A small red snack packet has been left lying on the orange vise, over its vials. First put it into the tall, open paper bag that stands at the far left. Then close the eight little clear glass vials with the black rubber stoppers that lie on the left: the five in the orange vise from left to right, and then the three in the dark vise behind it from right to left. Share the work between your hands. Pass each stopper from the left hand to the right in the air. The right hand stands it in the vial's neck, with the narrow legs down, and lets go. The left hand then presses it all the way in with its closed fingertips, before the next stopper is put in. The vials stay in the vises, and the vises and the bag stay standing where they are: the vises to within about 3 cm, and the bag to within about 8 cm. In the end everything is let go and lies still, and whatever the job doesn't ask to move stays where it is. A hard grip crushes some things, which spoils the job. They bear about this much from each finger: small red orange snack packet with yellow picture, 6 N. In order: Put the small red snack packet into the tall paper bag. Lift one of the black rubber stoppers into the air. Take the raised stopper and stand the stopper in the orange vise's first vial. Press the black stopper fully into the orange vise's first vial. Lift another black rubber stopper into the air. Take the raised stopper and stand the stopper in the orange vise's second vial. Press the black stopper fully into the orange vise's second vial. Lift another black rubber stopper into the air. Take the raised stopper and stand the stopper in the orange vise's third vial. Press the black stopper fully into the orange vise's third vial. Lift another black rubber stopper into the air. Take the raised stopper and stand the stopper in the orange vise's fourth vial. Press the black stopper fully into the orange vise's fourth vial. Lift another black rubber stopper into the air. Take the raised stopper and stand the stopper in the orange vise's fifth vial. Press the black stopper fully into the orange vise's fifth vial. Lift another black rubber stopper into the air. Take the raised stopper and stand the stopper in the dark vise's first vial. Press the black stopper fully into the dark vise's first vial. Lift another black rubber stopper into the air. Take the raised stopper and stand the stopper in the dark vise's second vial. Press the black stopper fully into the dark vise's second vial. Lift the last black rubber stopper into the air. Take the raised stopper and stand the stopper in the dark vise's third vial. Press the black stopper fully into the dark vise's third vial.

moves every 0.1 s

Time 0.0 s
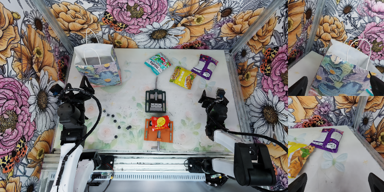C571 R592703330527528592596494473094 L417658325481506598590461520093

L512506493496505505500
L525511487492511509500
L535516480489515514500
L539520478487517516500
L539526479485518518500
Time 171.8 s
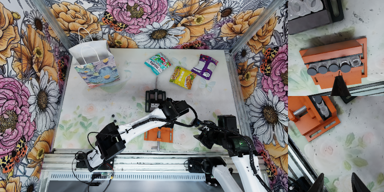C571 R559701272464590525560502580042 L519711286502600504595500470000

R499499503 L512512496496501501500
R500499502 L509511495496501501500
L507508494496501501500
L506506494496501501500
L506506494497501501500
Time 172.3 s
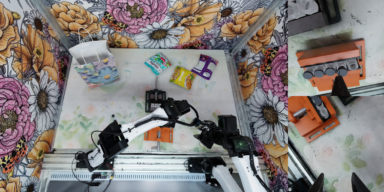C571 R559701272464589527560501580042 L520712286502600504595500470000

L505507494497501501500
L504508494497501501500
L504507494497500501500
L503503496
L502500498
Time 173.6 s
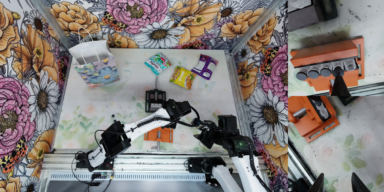C571 R559701272464589527560501580042 L522714285500600500595500470000

L500507501
L500507501499500502500
L500508501
L500509501
L499515500
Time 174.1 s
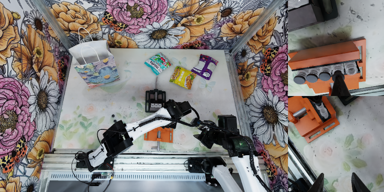C571 R559701272464589527560501580042 L522716285499600500595501470000

L499520500
L499525500
L499524500
L499527499
L499530499
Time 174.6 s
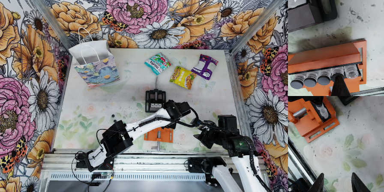C571 R559701272464589527560501580042 L522718285500600500595500470000

L499529499
L497532499499501503500
L497535499499501503500
L497538499498500504500
L497539499498500504500
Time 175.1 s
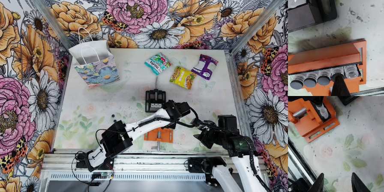C571 R559701272464589527560501580042 L522718285501600501595499470000

L497539499498500504500
L497539499498501504500
L497539499498501504500
L497539499498501504500
L497539499498501504500
L497539499498501504500
L497539499498501504500
L497539499498501504500
L497526498498501504500
L497513498498501504500
L497501499498501504500
L498489500499500503500
L485484502
L470480503501499501500
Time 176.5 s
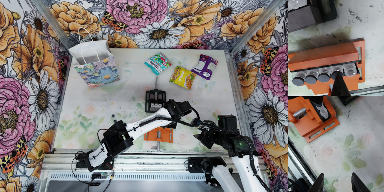C571 R559701272464589527560501580042 L521717285498600499595501470000

L470483501
L463481504503499499500
L462484507505500496500
L458490506505501497500
L458491510506501496528
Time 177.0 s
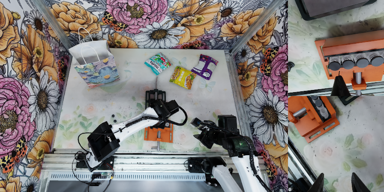C571 R559701272464589527560501580042 L505714284496600498596503473005

L461492513507501495528
L462494512507501495518
L461494512507501496500
L460494511508502496500
L461495511508502496500
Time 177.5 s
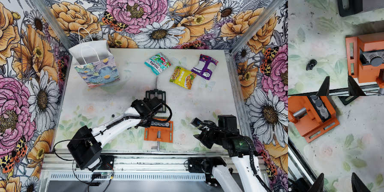C571 R559701272464589527560501580042 L488713285499600500597501476027

L459495510508502497500
L459496511508502497500
L459497510507502497500
L458497509507502498500
L458497509507503498500
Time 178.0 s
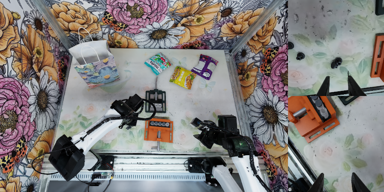C571 R559701272464589527560501580042 L471713288501600504598500479027

L460497508507503498500
L458499508507503498500
L458501507507504498500
L459502506506504498500
L473510505506505498500
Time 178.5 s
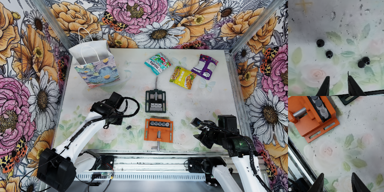C571 R559701272464589527560501580042 L453713289502600508598499482027

L486516505505505498500
L495520504505505498500
L498518506506504498500
L498516507506502498500
L499513507505501498500
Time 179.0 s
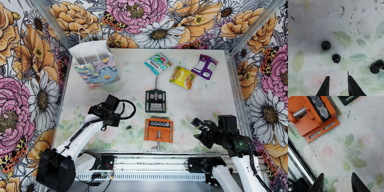C571 R559701272464589527560501580042 L450720289502600509598500479027

L499511507505501498500
L499509506504501498500
L499510504502501499500
L499510504500501500500
L499512503498501501500
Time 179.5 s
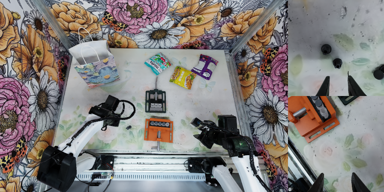C571 R559701272464589527560501580042 L450723290502600509598500479027

L499509503
L500504504
L500500505503501499500
L500499505503501499500
L500499505503501499500
L500499505503501499500
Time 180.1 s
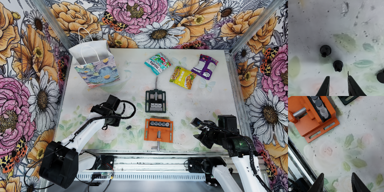C571 R559701272464589527560501580042 L450725289501600506598500479027

L500499505503501499500
L500499503
hold
hold
hold
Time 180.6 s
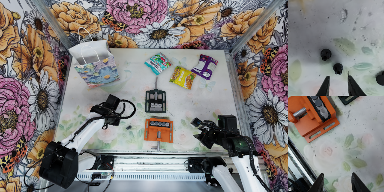C571 R559701272464589527560501580042 L450725291502600509598500478027

hold
L499501498
hold
hold
hold
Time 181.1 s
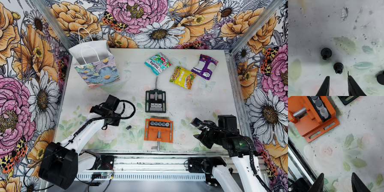C571 R559701272464589527560501580042 L450725290502600509598500478027

hold
L501504500498500500500
L501508500496500501500
L501510500495500501500
L501511500494500502500
L501510502495500502500
L502507503496500501500
